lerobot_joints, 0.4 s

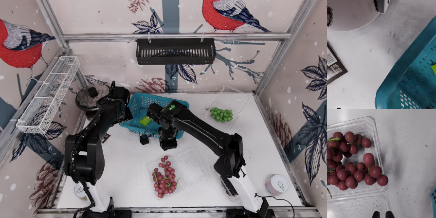R joints 52 131 135 -93 -8 -48, 257 56 154, -9 11 -99, 98 16 -7, 4. L joints -7 104 86 -50 -13 -30, 427 290 143, 39 20 -90, 44 -90 -1, 70. Camera -118 61 885, 64 0 -77, -1 -100 -1
{"right_j1.pos": 51.9, "right_j2.pos": 131.3, "right_j3.pos": 135.2, "right_j4.pos": -92.7, "right_j5.pos": -7.7, "right_j6.pos": -47.7, "right_grip.pos": 5, "left_j1.pos": -6.6, "left_j2.pos": 103.9, "left_j3.pos": 86.1, "left_j4.pos": -50.0, "left_j5.pos": -13.0, "left_j6.pos": -30.4, "left_grip.pos": 77}

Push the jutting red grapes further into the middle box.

{"right_j1.pos": 52.0, "right_j2.pos": 131.2, "right_j3.pos": 135.3, "right_j4.pos": -92.9, "right_j5.pos": -8.0, "right_j6.pos": -47.8, "right_grip.pos": 6, "left_j1.pos": -1.8, "left_j2.pos": 101.0, "left_j3.pos": 83.2, "left_j4.pos": -57.8, "left_j5.pos": -25.6, "left_j6.pos": -62.9, "left_grip.pos": 77}
